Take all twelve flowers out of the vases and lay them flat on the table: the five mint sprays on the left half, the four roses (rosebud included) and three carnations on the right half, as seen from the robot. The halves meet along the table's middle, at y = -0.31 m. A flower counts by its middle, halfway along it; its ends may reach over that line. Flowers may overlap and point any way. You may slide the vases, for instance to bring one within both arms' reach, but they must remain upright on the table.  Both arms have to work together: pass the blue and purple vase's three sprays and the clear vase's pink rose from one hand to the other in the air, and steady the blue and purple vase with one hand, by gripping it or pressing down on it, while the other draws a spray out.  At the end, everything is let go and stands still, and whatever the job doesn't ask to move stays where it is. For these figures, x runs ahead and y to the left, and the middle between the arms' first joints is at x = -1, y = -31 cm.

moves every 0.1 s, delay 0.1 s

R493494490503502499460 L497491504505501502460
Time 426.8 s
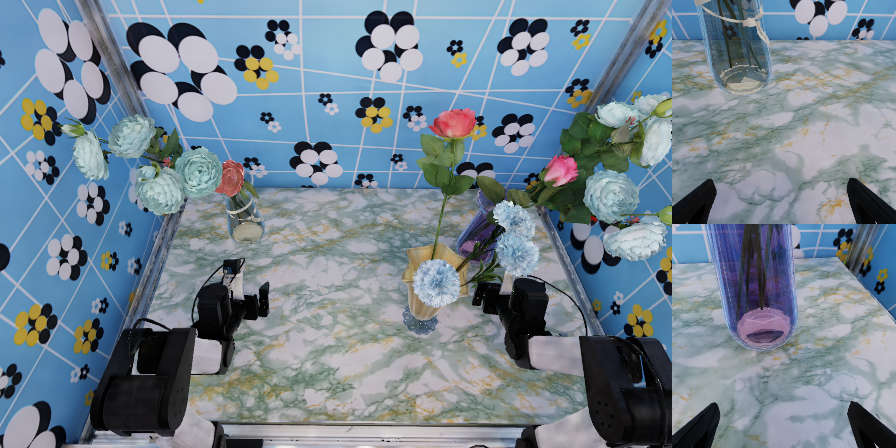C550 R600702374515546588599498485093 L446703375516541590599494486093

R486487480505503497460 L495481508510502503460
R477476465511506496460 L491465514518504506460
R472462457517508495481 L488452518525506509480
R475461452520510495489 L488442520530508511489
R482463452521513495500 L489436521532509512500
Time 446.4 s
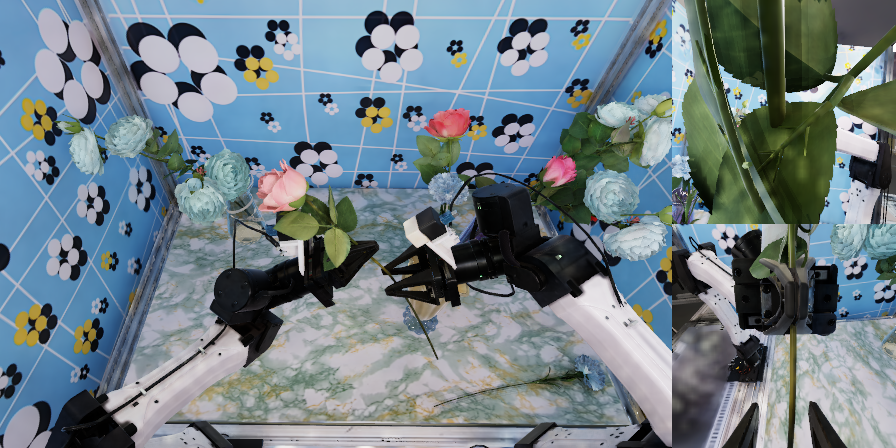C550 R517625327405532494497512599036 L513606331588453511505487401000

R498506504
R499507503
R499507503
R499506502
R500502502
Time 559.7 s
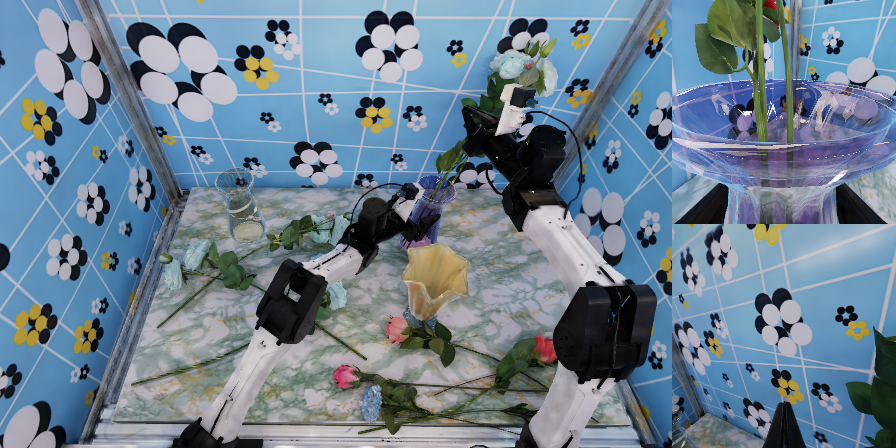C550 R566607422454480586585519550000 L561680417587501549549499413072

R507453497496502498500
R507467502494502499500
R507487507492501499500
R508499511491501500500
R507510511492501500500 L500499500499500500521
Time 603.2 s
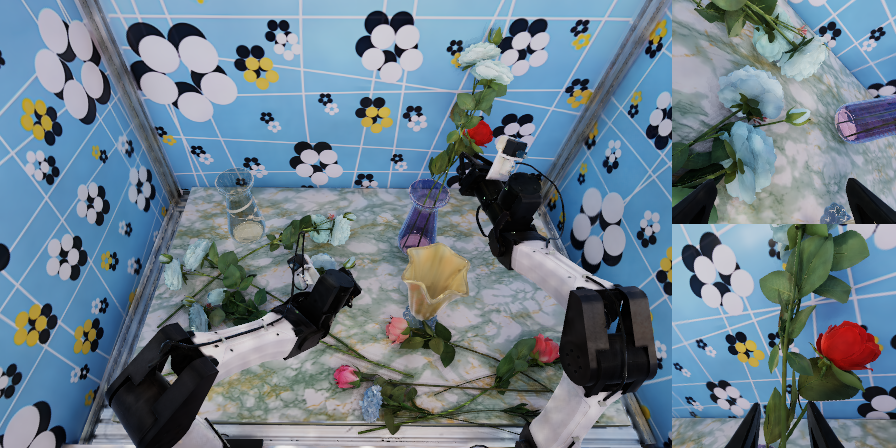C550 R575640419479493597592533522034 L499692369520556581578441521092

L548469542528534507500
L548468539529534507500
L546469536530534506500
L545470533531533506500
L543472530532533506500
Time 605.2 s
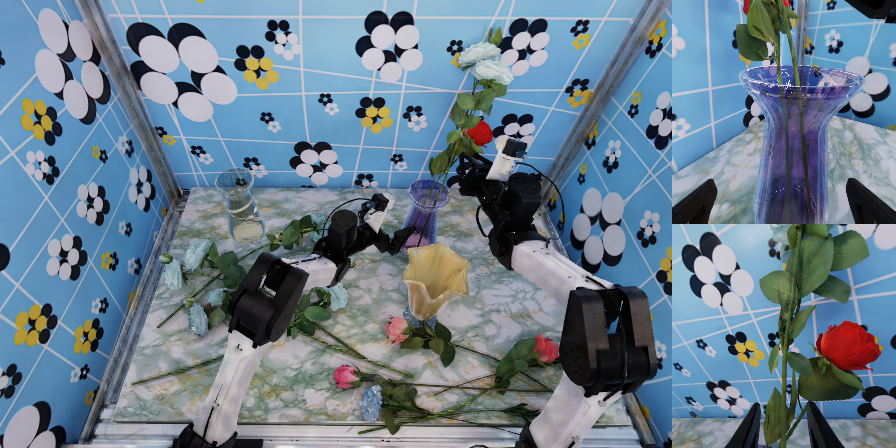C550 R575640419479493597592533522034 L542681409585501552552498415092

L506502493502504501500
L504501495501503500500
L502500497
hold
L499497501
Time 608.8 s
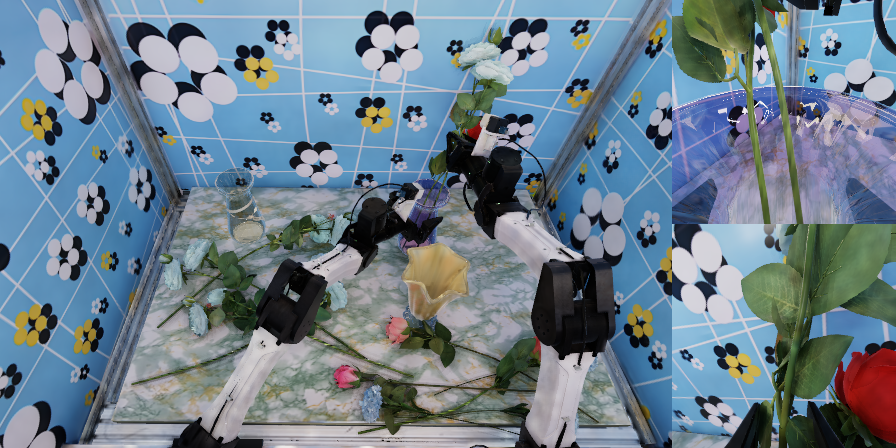C550 R571639437477494597592532524034 L561680417587500549549499413092

R500497499
R500497499
R500497499
R501497499
R500497500
R500497499
R500497499
R500498500
R500498500
R500498500
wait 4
L500500499501500500467
L500500500501500500467
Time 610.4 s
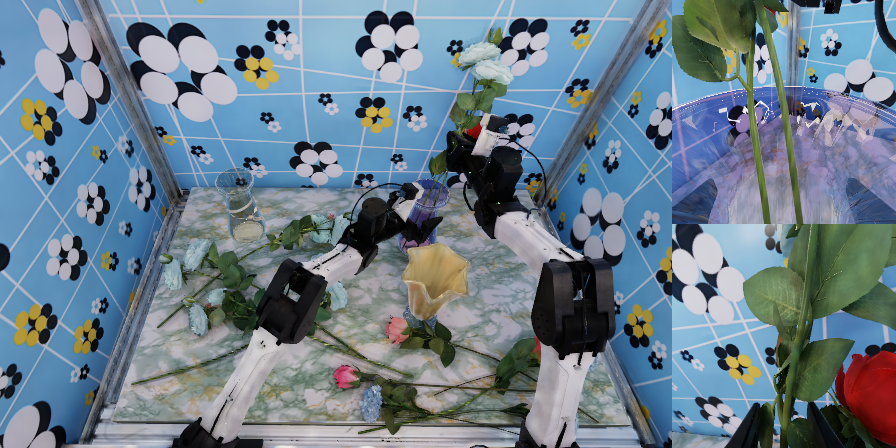C550 R571639437477493597592532524034 L561680417587500549549499413084

L500500500501500500482
L500500500501500501488
L500500500500500500488
L500500500500500500488
R500500500500500500466
R500500499500500500466
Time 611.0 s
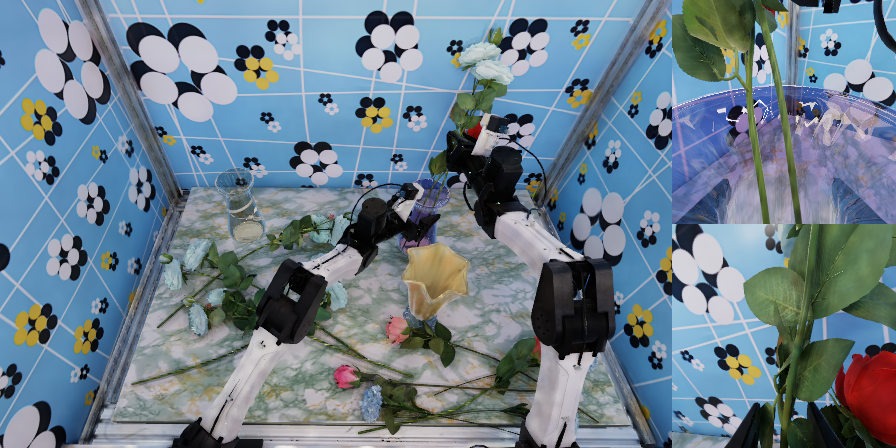C550 R571639437477493597592532524024 L561680417587500549549499413072

R500500499500500500486
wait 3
R502489496503501499497
R503478492505502499497
R502457487509503497498
R501436482513503496498
R498418476516504494498
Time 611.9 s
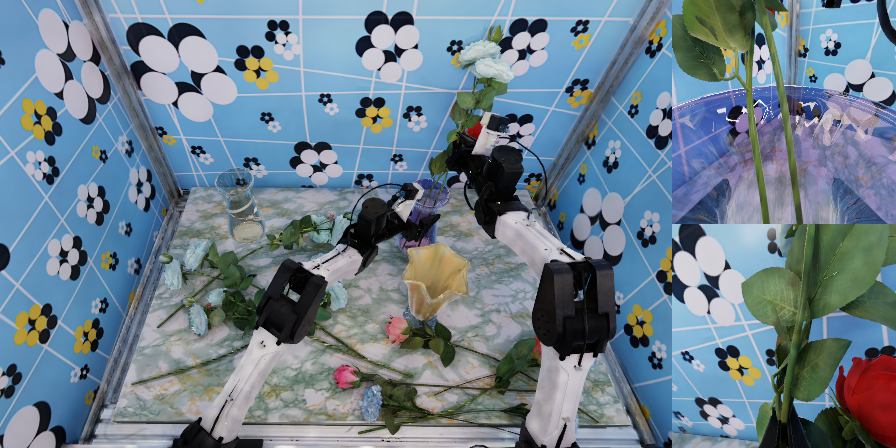C550 R571636437477492597592530524003 L561680417587500549549499413072

R495406472518504494498
R491407470517504493498
R489413471515504492498
R491422478510504493498
R493430485506504494498
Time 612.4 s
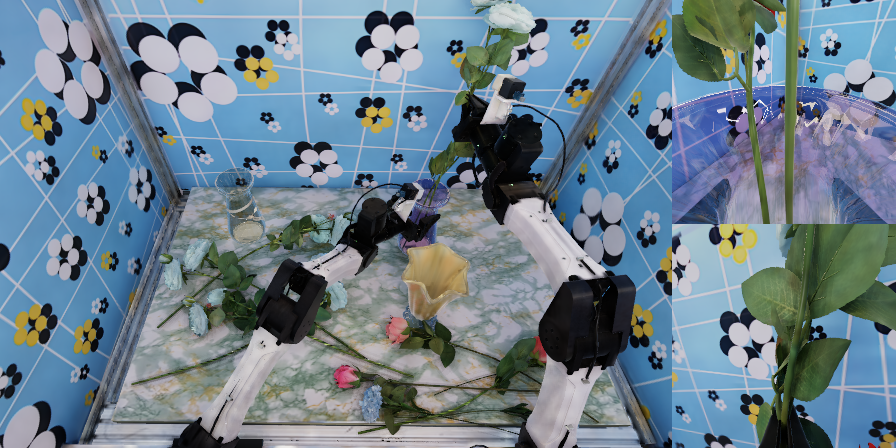C550 R566604428478474594595517527003 L561680417587500549549499413072

R499437488502505496498
R502450494500505497498
R503474502496504498498
R503493510492504499498
R502508514490503499498
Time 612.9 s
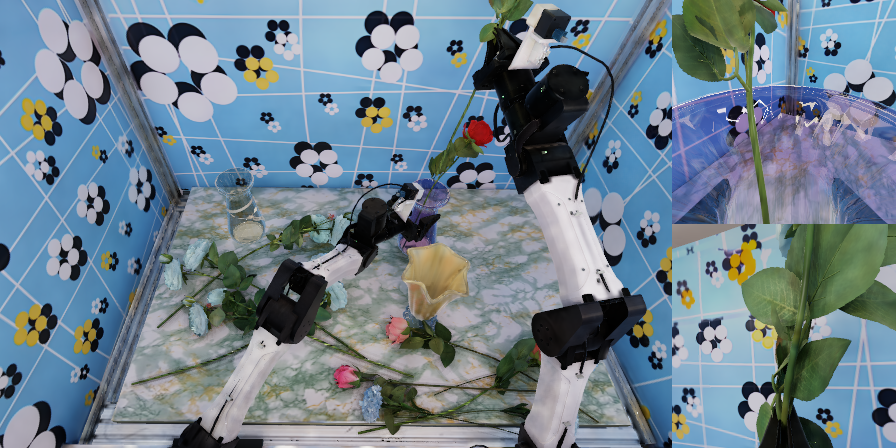C550 R566567417480458588596509526003 L561680417587500549549499413072

R502510513491503500498
R501515513492502500498 L500500500500500500521
R500517513493502500498 L500500500500500500521
R499521515493501500498 L500500500500500500516
R499520515494501500498
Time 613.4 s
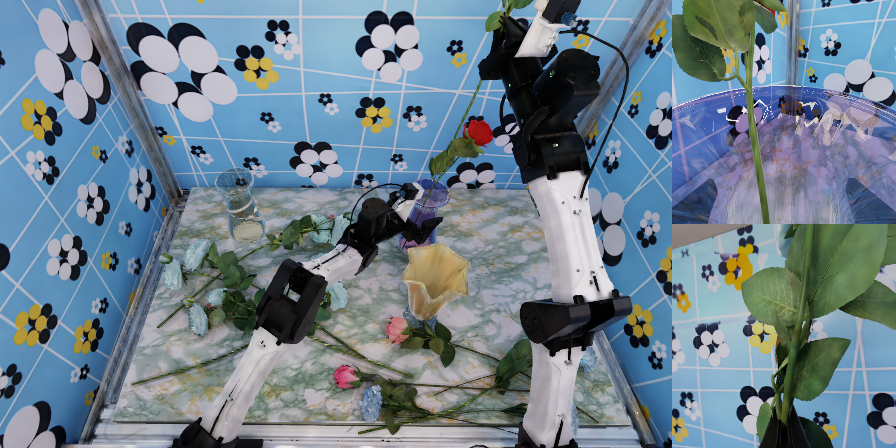C550 R566564416481461590596510524003 L561680417587500549549499413092

R499518514495501500498
R499517513496501500498
R499516513496501500498
R499513511497501500498
R499505505
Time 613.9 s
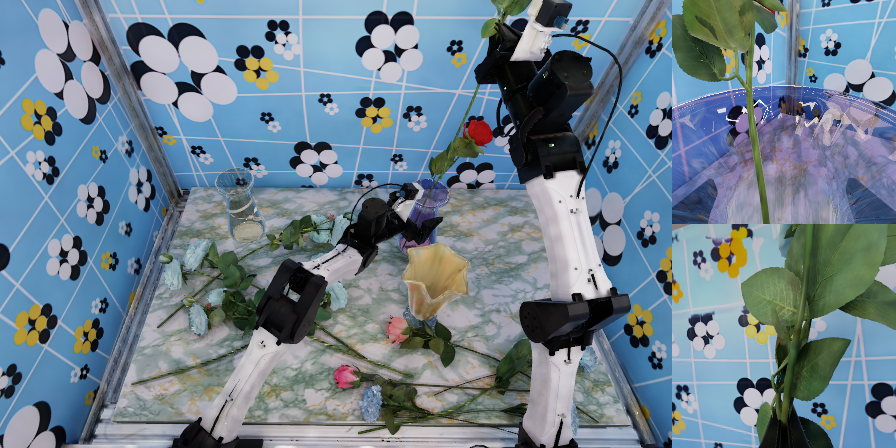C550 R566568419482465592597511523003 L561680417587500549549499413092

R500498499
R501494495
R501493495
R501493495
R501492495
R501493495
R501493495
R501495496
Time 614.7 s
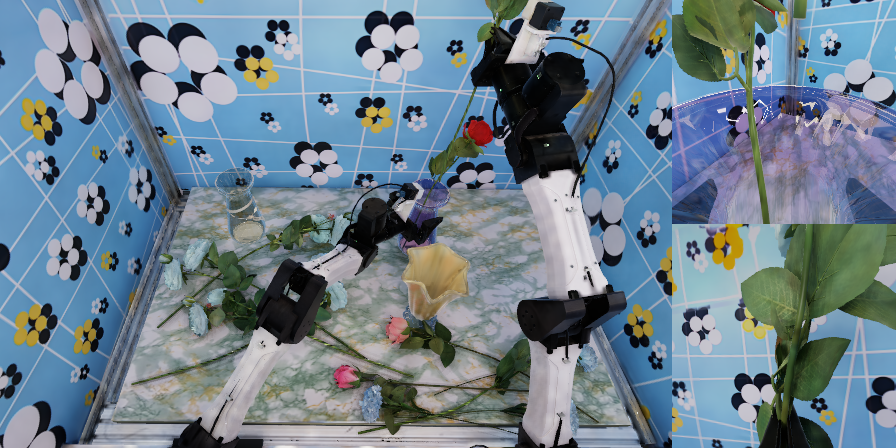C550 R566570421482466592597511523003 L561680417587500549549499413092

R501495496
R501495497
R501496497
R501495497
R501497497
R500497498
R500498498
R500498498
R500498498
R500498498
R500499498
R500499499
R500499499
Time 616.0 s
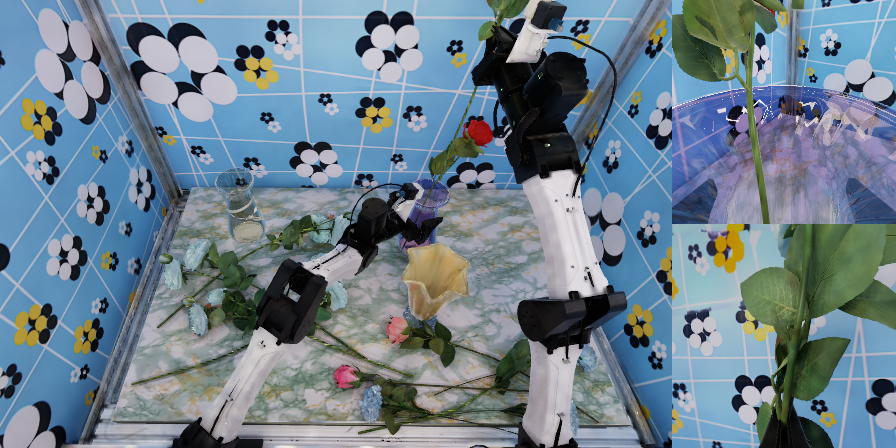C550 R566569420482465592597511523003 L561680417587500549549499413092

hold
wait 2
L492501495
L484502491
L470501482
R500503502 L460498477
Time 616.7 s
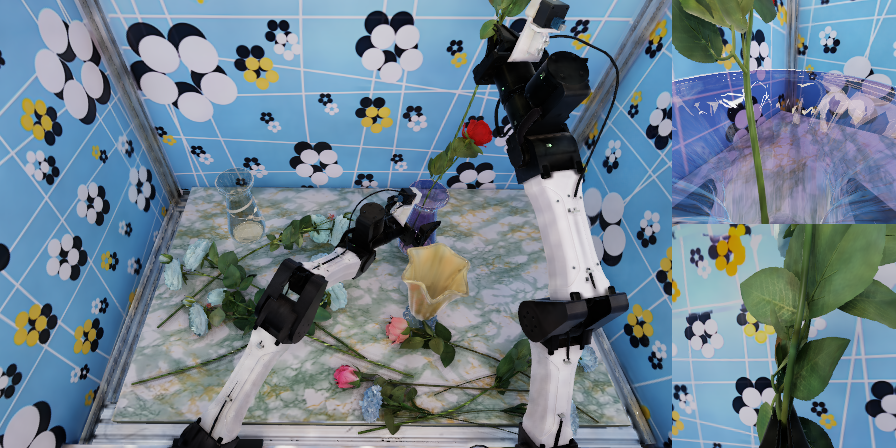C550 R566568419482464592597511523003 L558683414587501549549498413092

R500504503 L453491477501501499460
R499504503 L453470478506501496460
R500504503 L457447479507503494462
R500504503 L460436478505505493484
R492500494497497503498 L462424479500508493491
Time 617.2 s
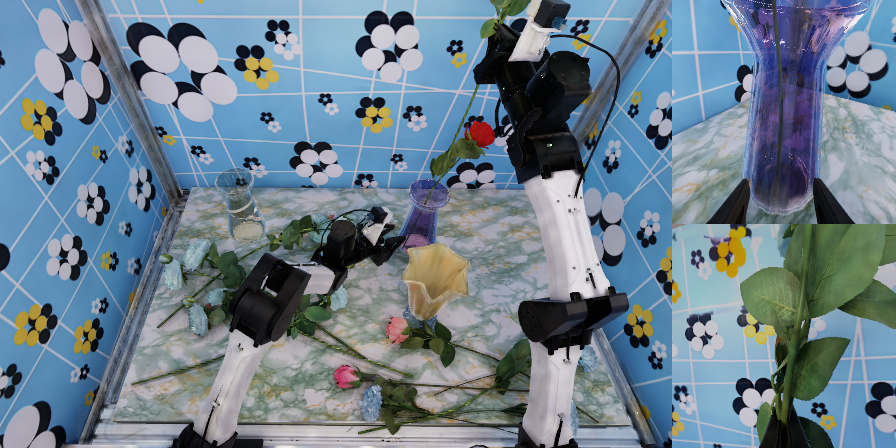C550 R566568419482464592597511523003 L540691405586509549550493414041

R484495484495495506498 L461420479495510493500
R475493476493493509498 L462419478489512494500
R472488467492492511498 L462424475483513496500
R473492467491492511498 L464432470478514497500
R474498471490492511498 L465437468476514498500
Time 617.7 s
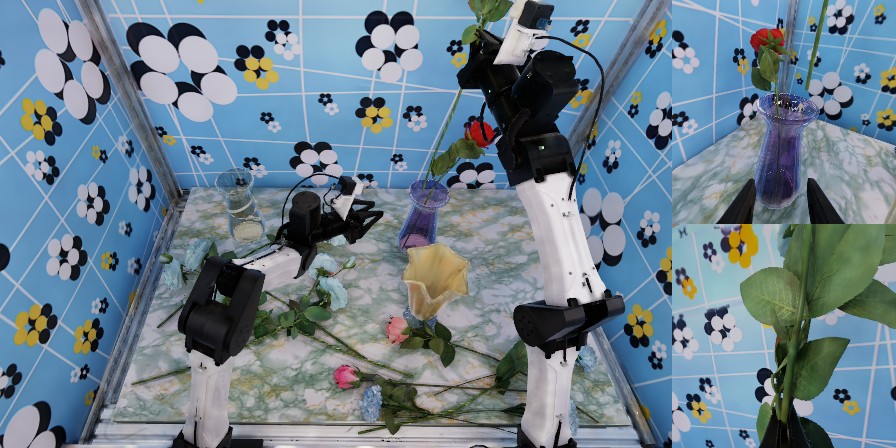C550 R556569415477470593594519529003 L523662400591505542542485410036

R468516480485492510498 L466436466476514497500
R459535489480490509498 L465434463476514497500
R450552495476489509498 L464434459475514496500
R447561497474489508498 L464434456475513496500
R449559494475489508498 L468440456476512496500
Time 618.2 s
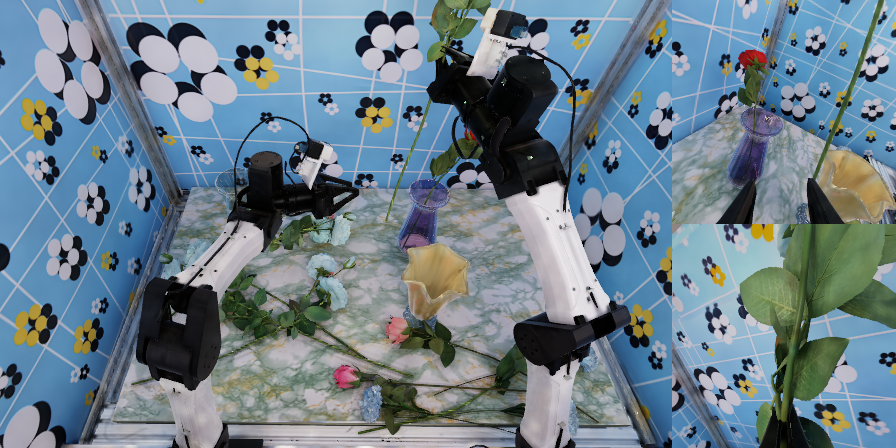C550 R539576407467484593586534537003 L508638393595510529530463412036

R453550490477490509498 L472446456477512496500
R462539488481492509498 L481455459479511496500
R468532488484493509498 L488461462481510496500
R476528491486495507498 L504473470485507497500
R482522493489496506498 L515481478490505497500
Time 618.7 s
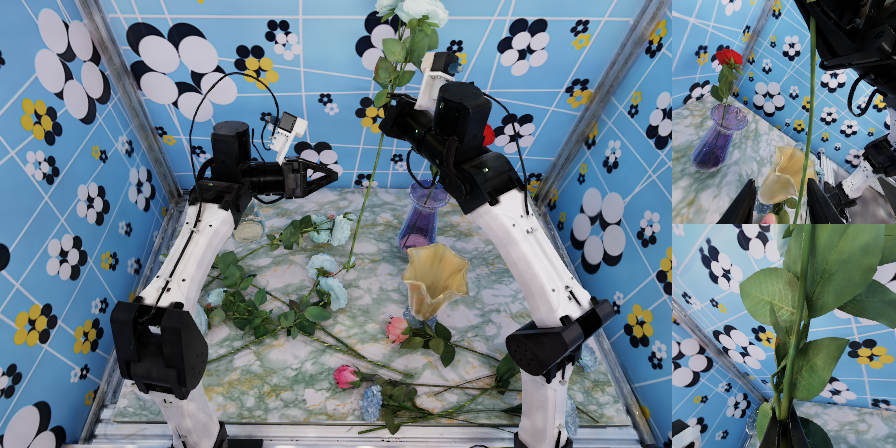C550 R520595405455505589578551536003 L499621384598510518520444420036

R491509494493498505498 L514486483494504498500
R496506497496499503498 L510486486497503499500
R499503498498499502498 L503486490
R499502498 L500486492
R499501498 L500487492
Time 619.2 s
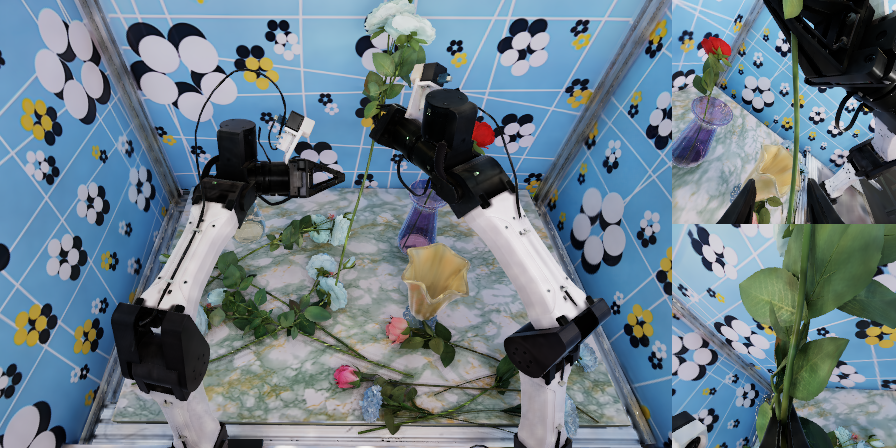C550 R516599403453510588576556534003 L502620381598510514517438424036

R500499498 L500489492
R501495497 L500489493
R501495497 L500491493
R501493497 L500492494
R501493498 L500494495
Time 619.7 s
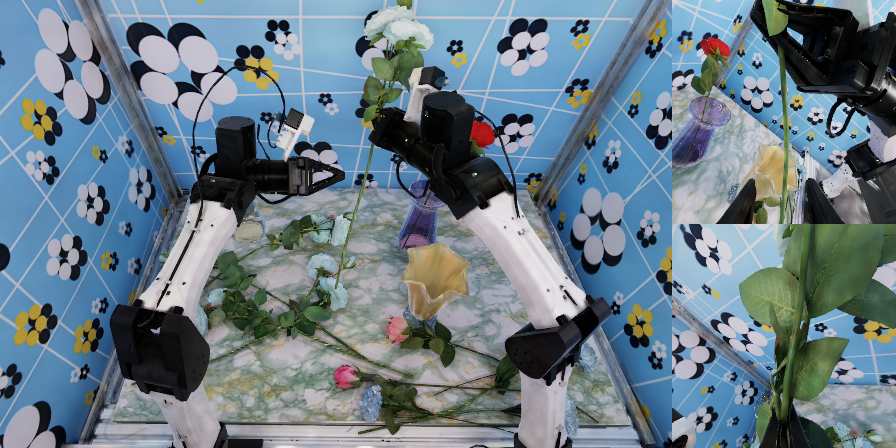C550 R516601403453512588576557533003 L502618380598510514517437424036

R500494499 L501497497
R500497500
hold
hold
hold
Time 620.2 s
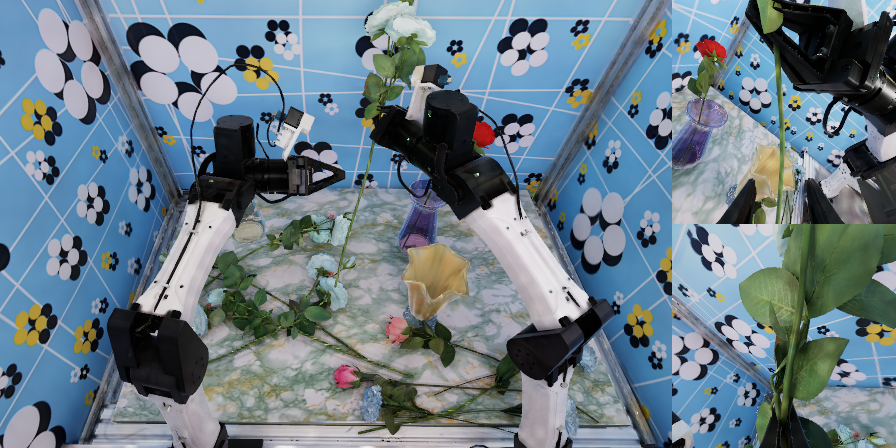C550 R517599403453510588575557534003 L502616379599510514517438423036

hold
L508503501500500499516
L516504502501500499516
L524506504501500499509
L526507506
L526509511
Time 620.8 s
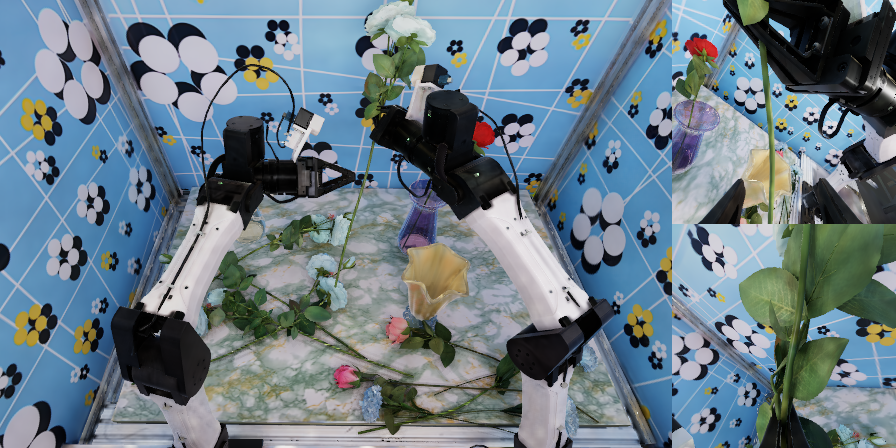C550 R517599403453510588575557534003 L508616377599509511514438422052

L525512515
L522514517499497501500
L518514518498497501500
L512510516499497501500
L508507514500497500500
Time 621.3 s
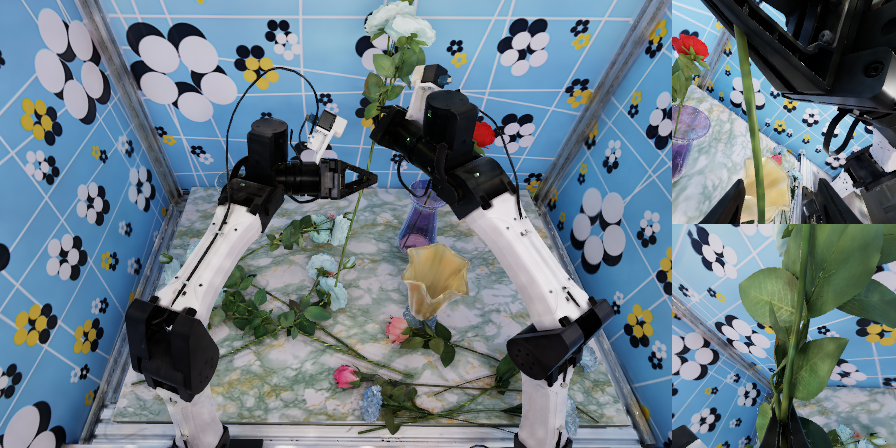C550 R517599403453510588575557534003 L517617377599509511514438423052

L505507512
L504507512
L503509512
L503509511
L503509511
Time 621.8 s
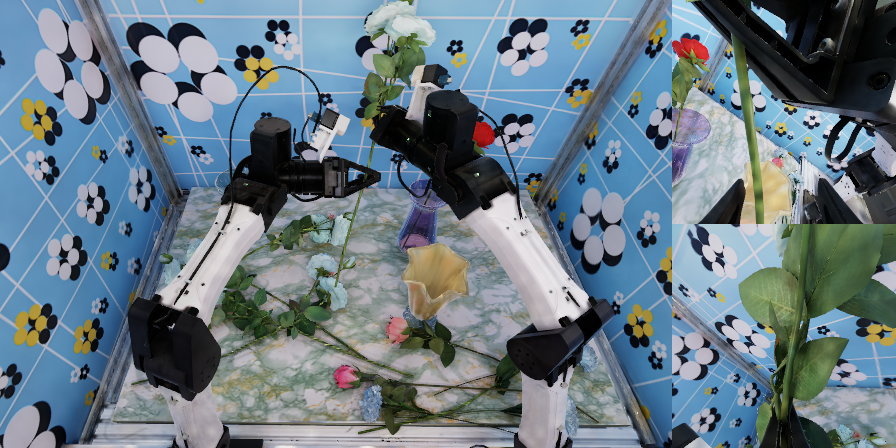C550 R517599403453510588575557534003 L518616378599509512514439422052

L503510511
L503509509
L502505506
L500500502
hold
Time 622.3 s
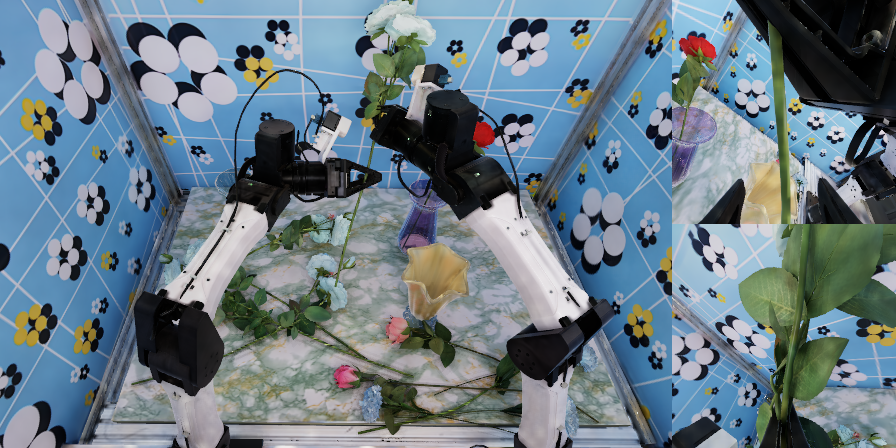C550 R517599403453510588575557534003 L519619381599509513516438423052

hold
hold
L500499500500500500460
L500499500500500500460
L500500500500500500466
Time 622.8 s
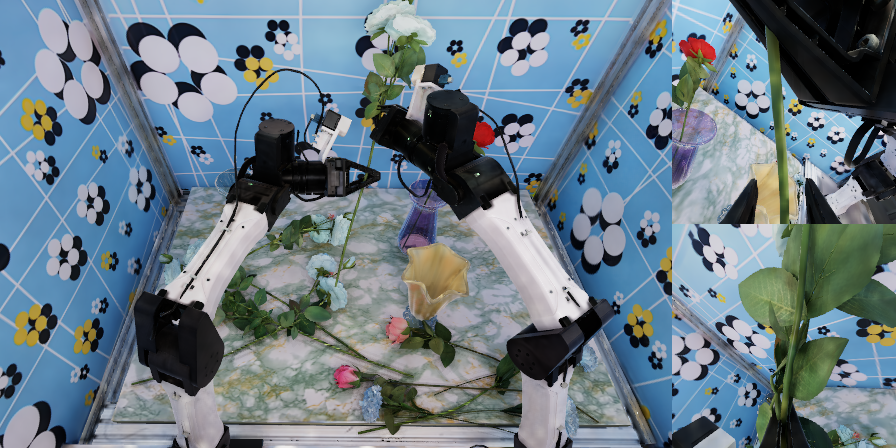C550 R517599403453510588575557534003 L519619381599509513516438423023

L500501500500500500487
hold
hold
hold
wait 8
R499501500499500500532
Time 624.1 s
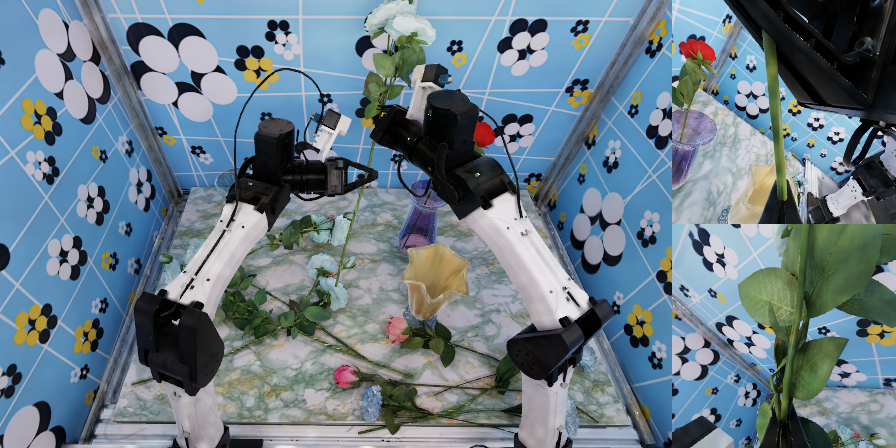C550 R517599403453510588575557534003 L519619381599509513516439423001

R499501500499500500532
R500502501499500500522
R499508502
R498510503
R498510503
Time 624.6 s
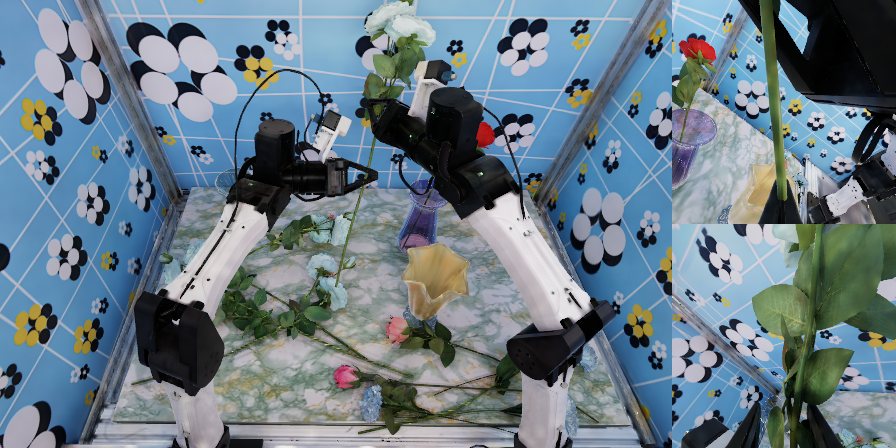C550 R517596402453508588574557535033 L519619381599509513516439423001

R502509496
R506508489
R514504477
R522485462503499502500
R526467455507499505500 L492511499497498503500
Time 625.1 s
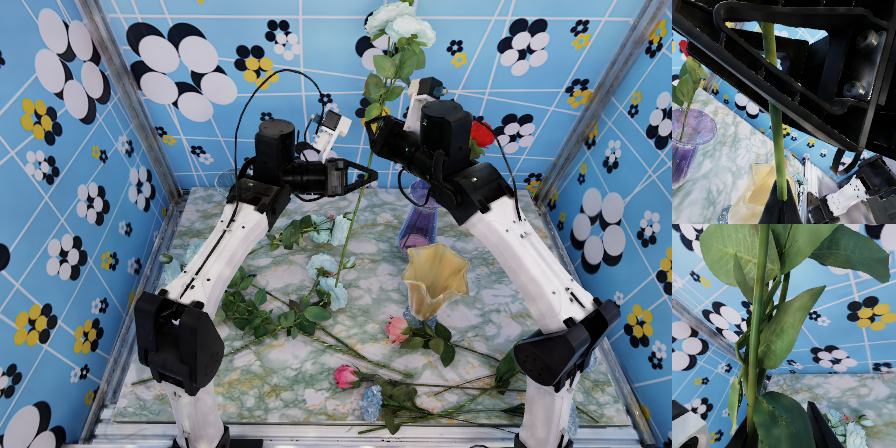C550 R517607401453518586577556530033 L519619380599509513516438423001

R527463455508500505500 L483522500495496505500
R526474472507500506500 L471542499490492509500
R525493489505500506500 L461552496488490512500
R530516508502500506500 L455555492488489514500
R537529521501500508500 L455555489488489514500
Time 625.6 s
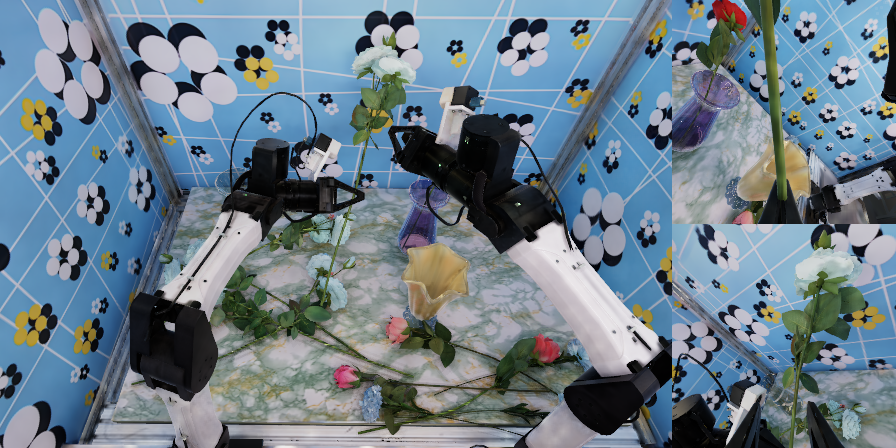C550 R527602388452513587575557533033 L511636381596521517527430434001

R543532525502499510500 L454558487488490515500
R544528523505498512500 L454561487487490515500
R543521519508496513500 L453562486487490516500
R542516516510495514500 L453562485487490516500
R542515514511495513500 L453561484487491516500
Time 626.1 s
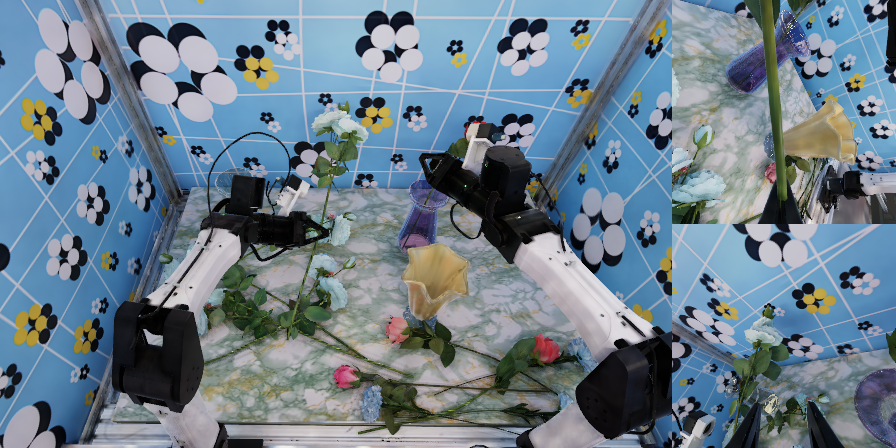C550 R547628401455518587572566524033 L493662378587543524549425455000

R541517514512495513500 L453559484487492516500
R540524514511495512500 L454559487487492515500
R540532516509494511500 L456561490487493514500
R537537515507495510500 L465564498488495512500
R535535513507495509500 L472566504488496510500
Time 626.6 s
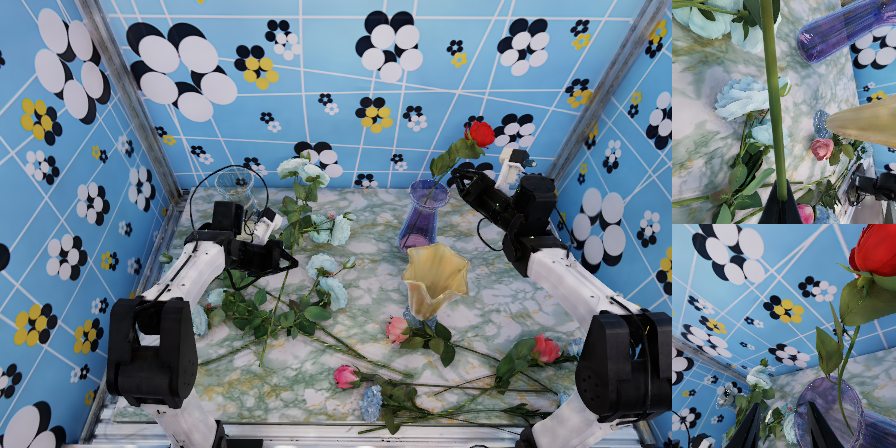C550 R568645408453508588562574526033 L476685375574562526567430475000

R525524512508495507500 L483560503492498507500
R518515513509495506500 L490552502497499504500
R503503516508496504500 L495537501
R492496519507497502500 L497526504
R491487515507498501500 L497520499498500501526
